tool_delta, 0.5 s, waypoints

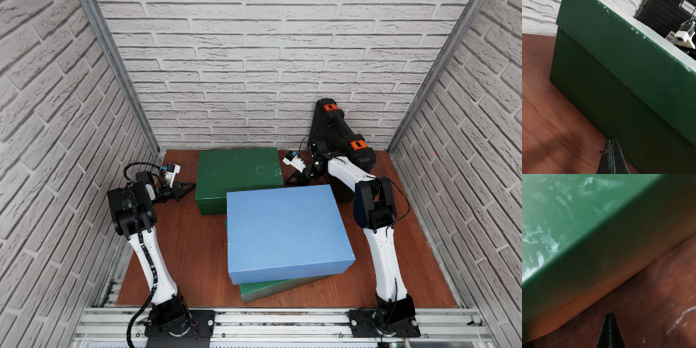R 125 828 631, -72 69 10, 43 32 84, 0. L -281 841 618, 82 25 51, 56 -48 -67, 0. Camera 883, 1 78 63, 100 -1 0

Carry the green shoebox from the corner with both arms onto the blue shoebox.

R499499500500498499500 L504505506496501506500
